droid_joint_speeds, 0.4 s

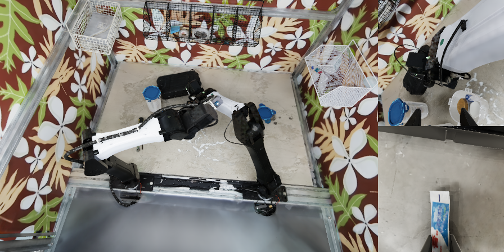R joints 40 136 109 -38 6 13, 431 43 15, 37 18 -91, 45 -89 1, 17. L joints -67 80 81 -48 -43 4, 246 26 298, 82 -18 -54, -51 -66 -55, 39. Camera -178 43 944, 47 2 -88, 7 -100 2

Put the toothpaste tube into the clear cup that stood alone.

[-0.18, -0.30, 0.24, -0.65, -0.79, 0.36, 0.86, 0.00, 0.00, 0.00, 0.00, 0.00, 0.00, 0.58]
